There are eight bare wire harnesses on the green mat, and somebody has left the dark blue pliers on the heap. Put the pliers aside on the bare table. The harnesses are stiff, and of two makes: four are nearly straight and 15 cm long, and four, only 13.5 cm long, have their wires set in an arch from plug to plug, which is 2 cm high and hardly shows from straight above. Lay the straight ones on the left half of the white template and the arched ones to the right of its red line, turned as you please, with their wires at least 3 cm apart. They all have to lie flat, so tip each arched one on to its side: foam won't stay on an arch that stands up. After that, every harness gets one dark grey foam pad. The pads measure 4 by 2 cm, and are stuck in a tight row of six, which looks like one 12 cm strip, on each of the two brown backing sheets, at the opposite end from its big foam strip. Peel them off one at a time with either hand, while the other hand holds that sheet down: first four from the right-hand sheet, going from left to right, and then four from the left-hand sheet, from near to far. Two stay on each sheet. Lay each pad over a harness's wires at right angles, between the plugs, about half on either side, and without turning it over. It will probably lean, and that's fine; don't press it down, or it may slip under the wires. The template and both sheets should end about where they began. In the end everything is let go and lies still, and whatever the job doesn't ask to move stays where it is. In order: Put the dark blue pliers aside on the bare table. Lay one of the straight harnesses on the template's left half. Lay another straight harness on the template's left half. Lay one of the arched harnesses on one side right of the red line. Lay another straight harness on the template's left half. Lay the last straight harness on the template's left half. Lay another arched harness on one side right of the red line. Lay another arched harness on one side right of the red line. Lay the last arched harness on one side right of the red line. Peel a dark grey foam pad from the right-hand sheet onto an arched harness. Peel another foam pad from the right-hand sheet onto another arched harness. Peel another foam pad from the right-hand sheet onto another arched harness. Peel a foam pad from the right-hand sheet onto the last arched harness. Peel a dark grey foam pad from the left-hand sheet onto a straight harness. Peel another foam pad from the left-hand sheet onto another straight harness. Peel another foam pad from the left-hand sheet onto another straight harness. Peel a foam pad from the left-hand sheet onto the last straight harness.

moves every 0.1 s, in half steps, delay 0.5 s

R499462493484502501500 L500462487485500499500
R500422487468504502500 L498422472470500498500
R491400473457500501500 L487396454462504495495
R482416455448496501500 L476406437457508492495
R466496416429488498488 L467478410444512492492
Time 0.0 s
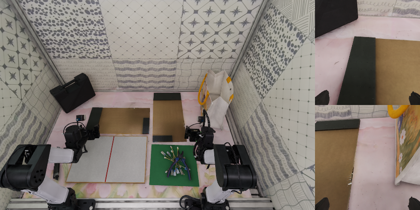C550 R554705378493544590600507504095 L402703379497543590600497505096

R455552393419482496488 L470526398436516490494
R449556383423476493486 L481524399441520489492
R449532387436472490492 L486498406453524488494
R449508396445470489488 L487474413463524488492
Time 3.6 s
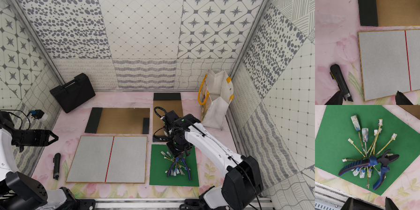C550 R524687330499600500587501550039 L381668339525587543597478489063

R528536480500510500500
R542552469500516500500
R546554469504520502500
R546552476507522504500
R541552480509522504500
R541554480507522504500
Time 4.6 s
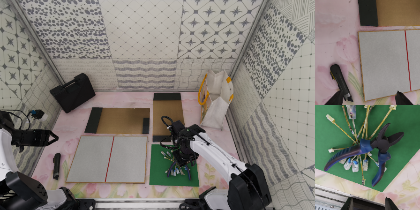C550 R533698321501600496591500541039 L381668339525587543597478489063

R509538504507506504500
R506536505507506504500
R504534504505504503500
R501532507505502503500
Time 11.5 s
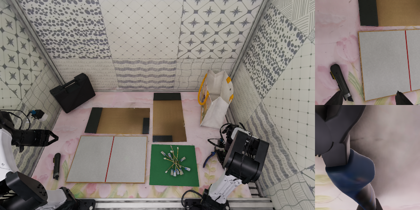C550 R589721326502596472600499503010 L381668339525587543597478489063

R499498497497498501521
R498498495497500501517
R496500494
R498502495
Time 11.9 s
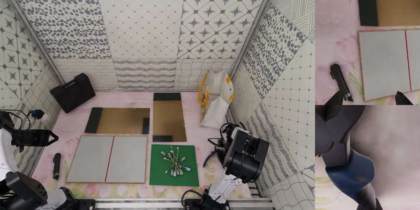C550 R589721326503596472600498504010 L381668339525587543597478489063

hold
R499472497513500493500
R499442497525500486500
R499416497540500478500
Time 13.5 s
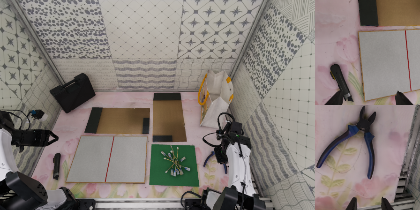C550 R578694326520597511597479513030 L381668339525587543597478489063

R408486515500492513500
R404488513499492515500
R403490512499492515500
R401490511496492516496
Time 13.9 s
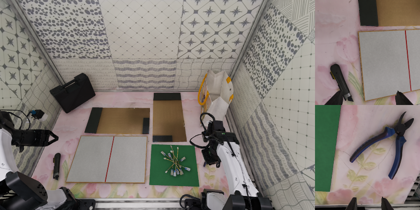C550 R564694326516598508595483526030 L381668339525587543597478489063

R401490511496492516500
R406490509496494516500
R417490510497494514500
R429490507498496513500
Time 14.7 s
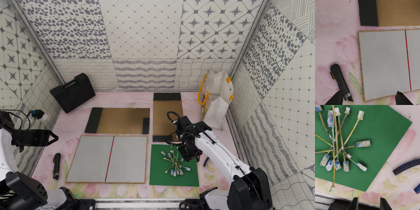C550 R536692328507600502589493546027 L381668339525587543597478489063

R460494505502500510500
R464494505502500510500
R464494505502500510500
R465494507500500509500
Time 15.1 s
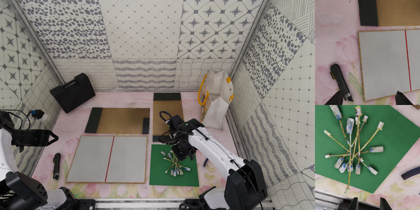C550 R531692329506600500588495548027 L381668339525587543597478489063

R463494506500498509500
R470496505500500509500
R477496502503502508500
R481496502503502508500
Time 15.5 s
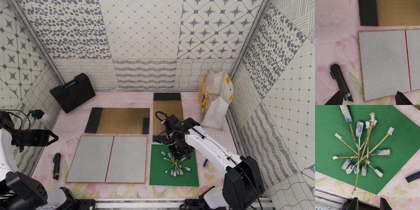C550 R527691329504600499587497550027 L381668339525587543597478489063

R483496503503502508500
R485496504503502508500
R485496504503502508500
R485496504504502506500
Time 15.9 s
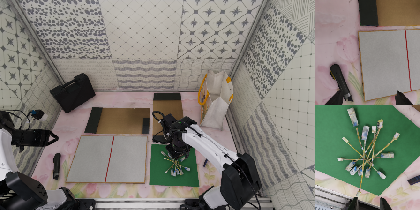C550 R525691329504600498586498552027 L381668339525587543597478489063

R487496505504502506500
R491496504
R495496506
R497496505
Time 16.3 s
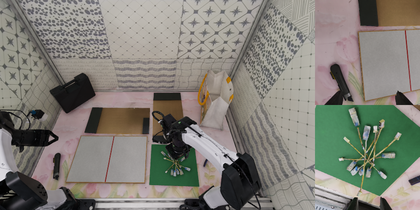C550 R524691329503600498586499551027 L381668339525587543597478489063

R500496504
R501496503
hold
hold
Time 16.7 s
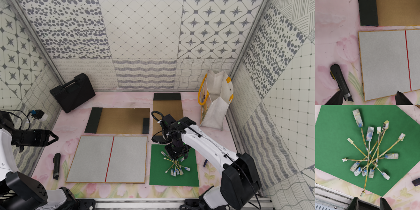C550 R523691329501600498586500551027 L381668339525587543597478489063

hold
hold
hold
hold
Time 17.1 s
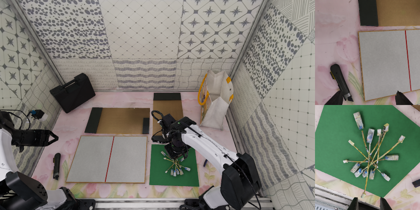C550 R523691329501600499586500551027 L381668339525587543597478489063

R505506489498510513500
R508510479496518525500
R513516469496526536500
R510522462493528541500
R500524469493522537500
R495524475493518532500
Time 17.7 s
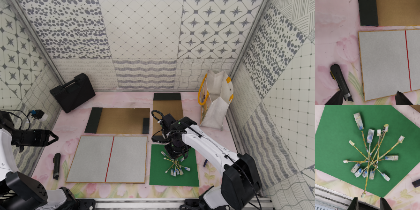C550 R522691329499600499586501550027 L381668339525587543597478489063

R492524480493514528500
R494524481494514526500
R495530484488510519500
R494534486483508512500
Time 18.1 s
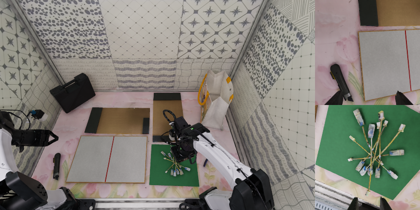C550 R526692324481598501591517537027 L381668339525587543597478489063

R494530490486504506500
R496534489483504503500
R498532486483504503500
R500536487481504502500
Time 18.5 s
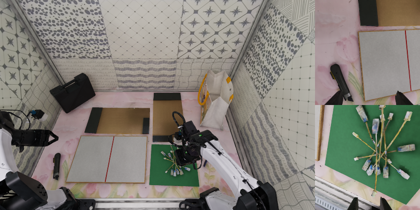C550 R527694321470595501591528530027 L381668339525587543597478489063

R500530487484502501500
R500528487485502499500
R500528487485502499500
R501530485483502498500
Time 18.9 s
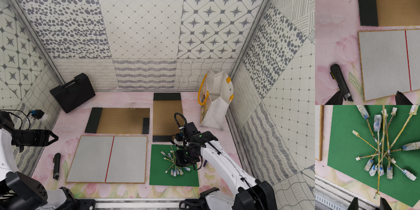C550 R526697321468595497591532527027 L381668339525587543597478489063

R503532486481502497500
R503528486485502499500
R502522487487502498500
R502516487491500500500
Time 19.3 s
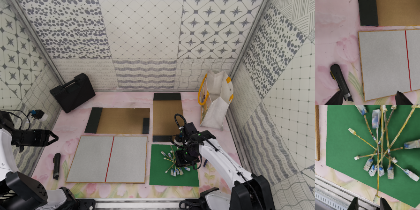C550 R526699321468595493591533524027 L381668339525587543597478489063

R500516487491500500500
R500516487491500500500
R500516487491500500500
R502514487491500500500
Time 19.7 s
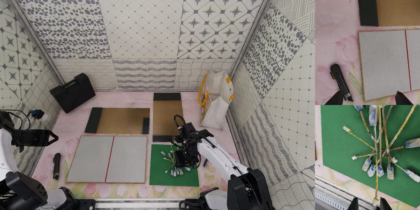C550 R526701320469595489592532523027 L381668339525587543597478489063

R502508492
R500504496
hold
hold
hold
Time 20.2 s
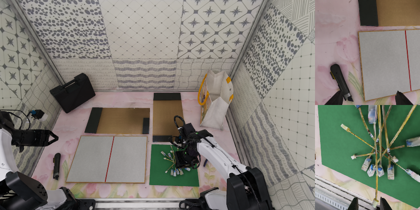C550 R526703319469594486592533522027 L381668339525587543597478489063

hold
R502512496493500496500
R504526496485500495500
R504532491481500493500
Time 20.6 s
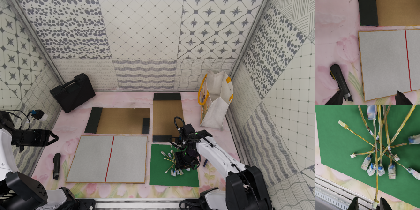C550 R526703319469594485592534521027 L381668339525587543597478489063

R504530491483500494500
R504522491485500495500
R504522491485500495500
R504514493491500496474
R502506496496500498474
R500498500500500500491
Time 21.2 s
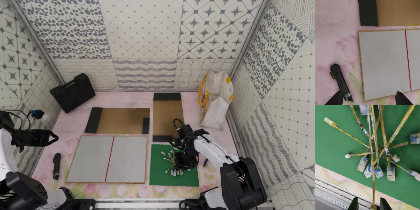C550 R527708318472593477593532518027 L381668339525587543597478489063

R501498498500500500494
R501498498500500500494
R501498498500500500494
R500478500513500504494
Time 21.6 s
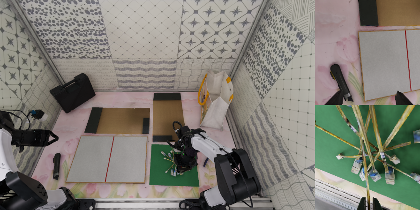C550 R527711317474592471594531516007 L381668339525587543597478489063

R500458500527500509494
R501440503538500512494
R501434503544500515494
R501438498540500513494
R504442493537500512494
R503442495537500512494
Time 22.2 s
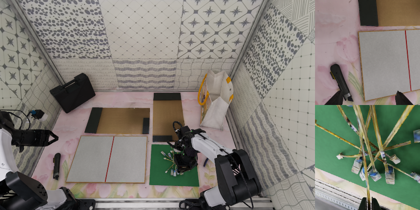C550 R527709317472593476593532517007 L381668339525587543597478489063

R502442496538500512494
R502442496538500512494
R501440498540500513494
R500460500527500509494
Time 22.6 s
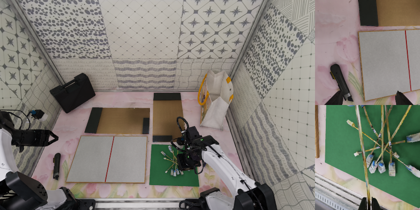C550 R527698317464593500590535526007 L381668339525587543597478489063

R501480503513500504494
R500496504
R498500504
R497498505
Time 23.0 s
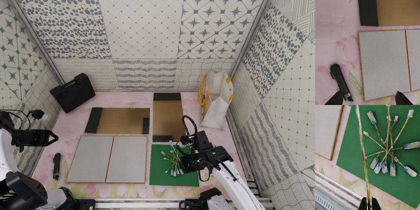C550 R527688316457588520587535534007 L381668339525587543597478489063

R497496505
R497496505
R497496505
R499496506
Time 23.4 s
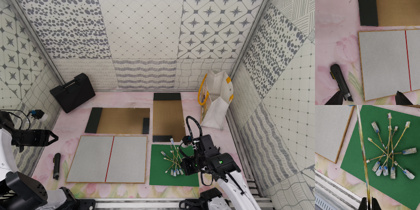C550 R528686316455586525587535535007 L381668339525587543597478489063

R499496506
R499496506
R498496504
R498496504
R499496502
R499498502
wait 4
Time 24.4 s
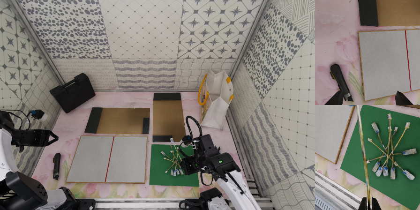C550 R528685316455585526587535536007 L381668339525587543597478489063

R472502502498500504494
R444506501495502506494
R420512503492506507494
R418518508489514508494
R419520515489522508494
R419516520491524509494
R416514521493524510494
R414512520494522513494
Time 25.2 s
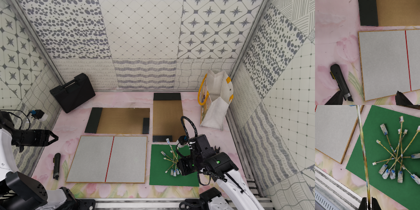C550 R520685315451584522583538541007 L381668339525587543597478489063

R412510521494522513494
R409504522496520516494
R407500521496520516494
R402492523498518517494
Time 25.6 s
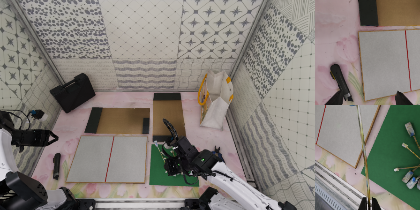C550 R506689315449585516583543536007 L381668339525587543597478489063

R399488524499518520494
R397490523499518520494
R401494520497518519494
R399494519497516519494
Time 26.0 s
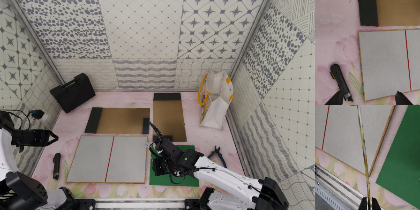C550 R493694314448584513583547528007 L381668339525587543597478489063

R399494519497516519494
R398494516497516519494
R399494515497516519494
R399496515497516519494
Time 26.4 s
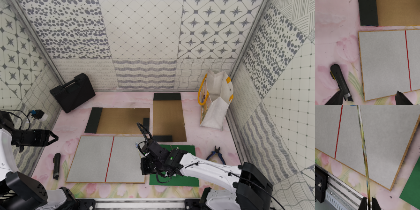C550 R479695315443581513581553523007 L381668339525587543597478489063

R399496515497516519494
R399498515496516518494
R399498515496516516494
R400500513496516516494
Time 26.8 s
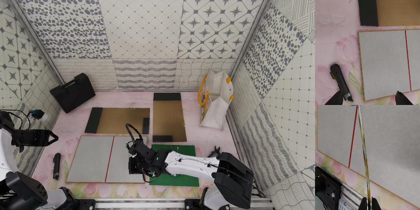C550 R464697316439578512579559518007 L381668339525587543597478489063

R403502512496516516494
R403504510496516516494
R403506510496516516494
R403506510496516516494
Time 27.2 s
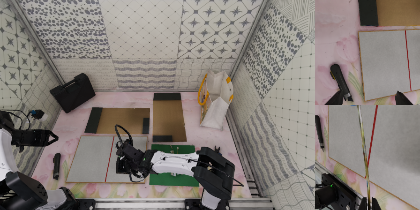C550 R450699317434574512575565513007 L381668339525587543597478489063

R403506510496516518494
R403506510496516518494
R404506508496516516494
R404508508496516516494
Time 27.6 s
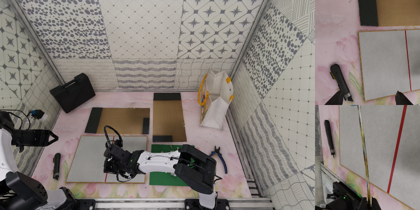C550 R435700318430570513571570508007 L381668339525587543597478489063

R405510507496516516494
R405512507496516516494
R408520506496516513494
R414522506496516512494
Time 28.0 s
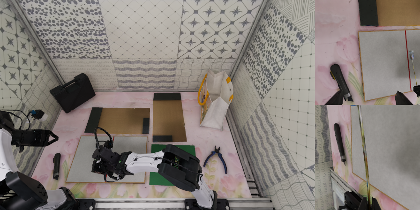C550 R420702318425565514566575503007 L381668339525587543597478489063

R439520506498514508494
R455530505498512504494
R465536507498510499494
R470536507498508499494
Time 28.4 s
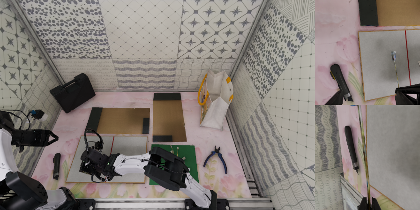C550 R405704319421560516560580498007 L381668339525587543597478489063

R480544504498508495494
R488546501499508493494
R488544501499508493494
R492542498499506493494
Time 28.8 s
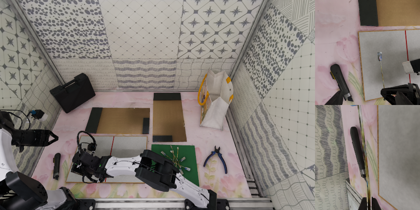C550 R396706320419556518557582495007 L381668339525587543597478489063

R495542497499506493494
R497542496499506493494
R497538496499506493494
R499538497499506493494
